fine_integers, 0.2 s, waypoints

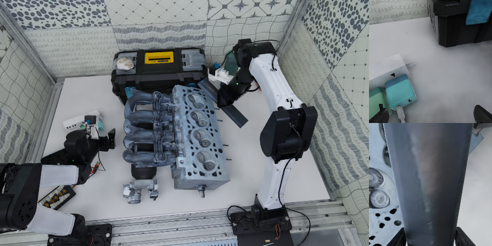R 392 -226 179, 6 31 -95, 65 -73 -20, 50. L 377 259 67, 89 -12 -43, -15 -99 -5, 88. Camera -90 -45 826, 53 -3 -85, -8 -100 -1
39248,-22585,17883,-26820,-9745,-2400,4993,37738,25853,6661,26168,-2424,16490,8780

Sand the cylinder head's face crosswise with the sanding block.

40741,-16688,17883,-25399,-10578,-2403,722,37741,25853,6668,26166,-2424,16493,8780
